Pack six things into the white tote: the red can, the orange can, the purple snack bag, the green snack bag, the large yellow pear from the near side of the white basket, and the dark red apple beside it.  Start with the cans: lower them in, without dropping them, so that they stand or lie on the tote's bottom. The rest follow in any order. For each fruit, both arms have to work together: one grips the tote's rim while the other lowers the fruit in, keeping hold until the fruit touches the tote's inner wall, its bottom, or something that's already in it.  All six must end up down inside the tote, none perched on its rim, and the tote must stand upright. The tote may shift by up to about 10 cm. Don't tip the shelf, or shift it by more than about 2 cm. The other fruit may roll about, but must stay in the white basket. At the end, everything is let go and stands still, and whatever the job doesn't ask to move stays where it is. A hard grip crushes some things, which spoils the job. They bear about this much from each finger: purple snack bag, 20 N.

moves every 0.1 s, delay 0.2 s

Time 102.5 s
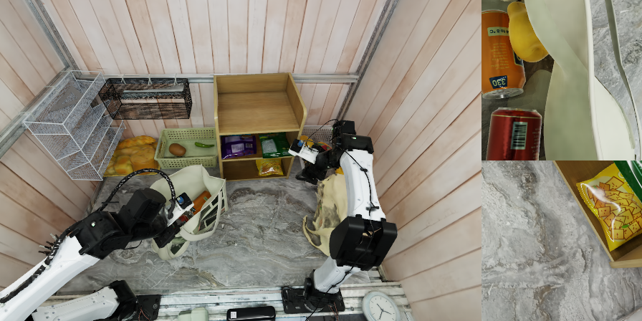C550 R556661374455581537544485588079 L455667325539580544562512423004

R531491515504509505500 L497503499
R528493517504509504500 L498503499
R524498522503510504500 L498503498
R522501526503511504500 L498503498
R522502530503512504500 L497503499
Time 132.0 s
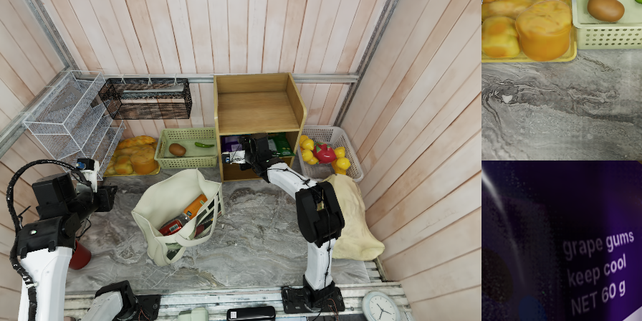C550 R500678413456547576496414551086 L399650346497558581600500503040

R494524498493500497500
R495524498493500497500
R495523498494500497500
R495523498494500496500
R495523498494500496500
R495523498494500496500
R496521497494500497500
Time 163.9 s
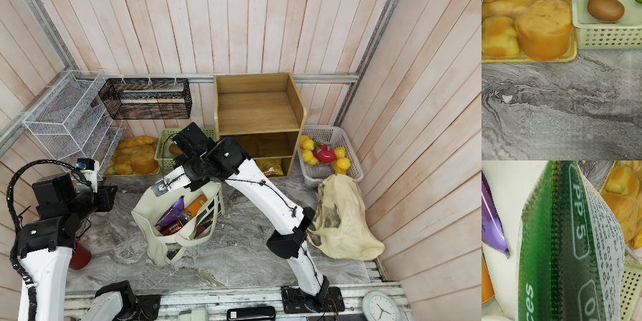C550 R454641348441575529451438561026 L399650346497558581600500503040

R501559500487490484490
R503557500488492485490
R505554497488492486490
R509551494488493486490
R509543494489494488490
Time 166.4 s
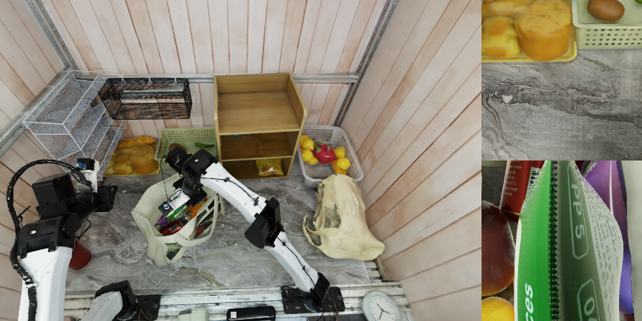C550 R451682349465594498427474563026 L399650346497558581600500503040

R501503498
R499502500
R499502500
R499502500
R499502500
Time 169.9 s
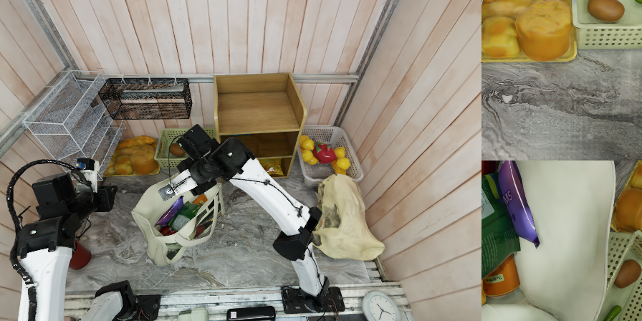C550 R460642347444578529451441564051 L399650346497558581600500503040

R520474516503529518500
R522477515501530518500
R524480514500530518500
R526481513499530518500
R526483512498529517500
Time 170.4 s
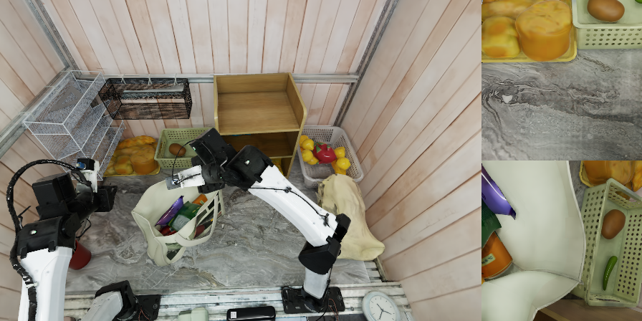C550 R468637349446571546480436574051 L399650346497558581600500503040

R519483510500523514500
R518485510500521513500
R518488510500520512500
R518489509500519512500
R516487509501517510500
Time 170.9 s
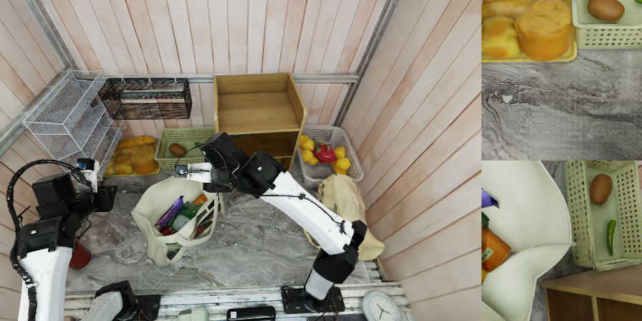C550 R476635350451567555507440580051 L399650346497558581600500503040

R515486509502515510500
R514487508502514509500
R515488508502514509500
R515488507502514509500
R514489508502513508500
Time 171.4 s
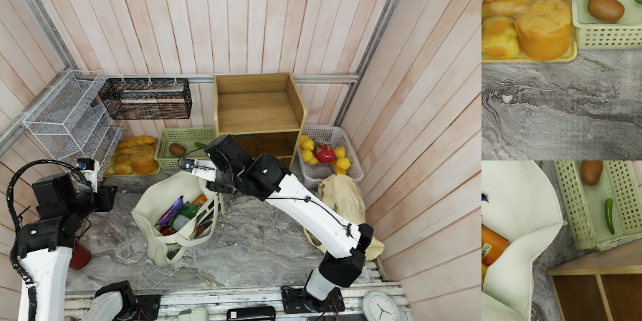C550 R480635351455566560522444580051 L399650346497558581600500503040

R511489507503511507500
R508490507503509506500
R507490506503507505500
R506490506504506504500
R505490506504505504500
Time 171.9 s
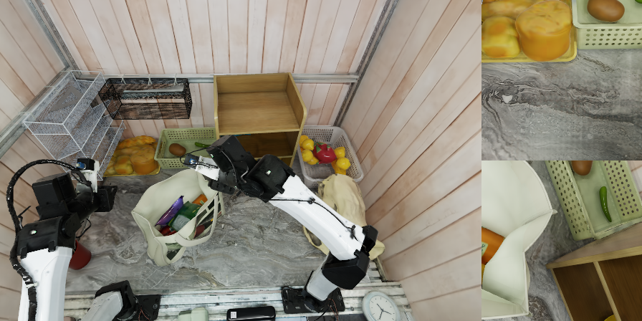C550 R482634352457566562531446578051 L399650346497558581600500503040

R505490506504505504500
R504491505504504503500
R503493504503503502500
R501496503
hold
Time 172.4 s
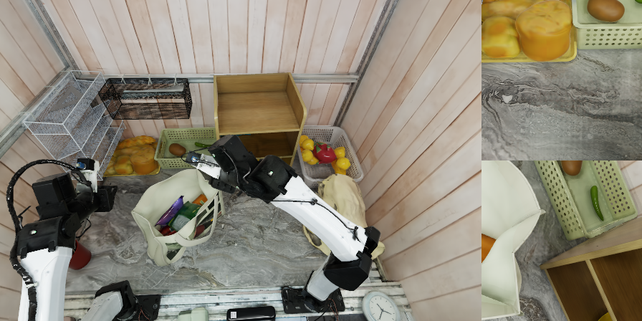C550 R484632353458563565535445576051 L399650346497558581600500503040

hold
hold
hold
hold
hold
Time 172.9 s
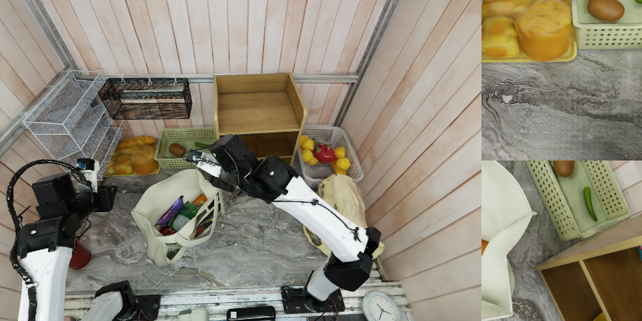C550 R484632353458562567537444574051 L399650346497558581600500503040

hold
hold
hold
hold
hold
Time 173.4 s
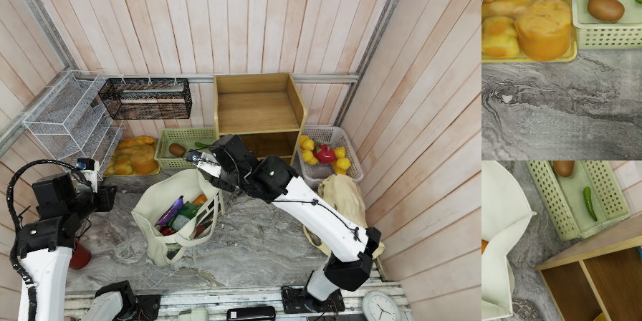C550 R484632353458562567537444574051 L399650346497558581600500503040

hold
hold
hold
hold
hold
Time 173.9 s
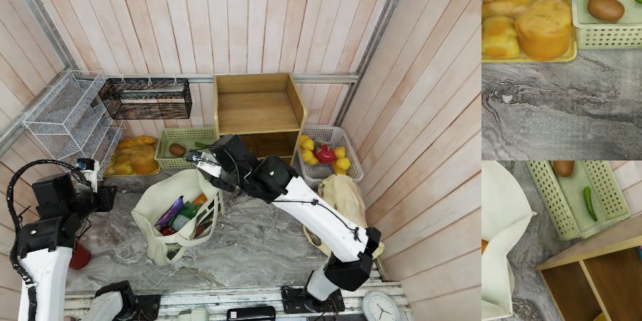C550 R484632353458562567537444574051 L399650346497558581600500503040

done
